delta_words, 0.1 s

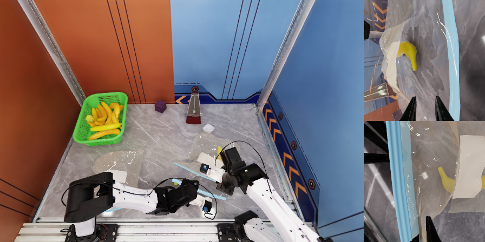R 159 764 310, -19 94 29, 40 -20 90, 7. L 58 816 314, 54 58 61, -30 81 -51, 25. Camera 880, 0 76 65, 100 0 0

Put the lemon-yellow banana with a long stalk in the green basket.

R right 0 tipaway 0 close 7 L right 13 up 1 away 22 tipaway 4 ccw 2 tipright 5 open 1
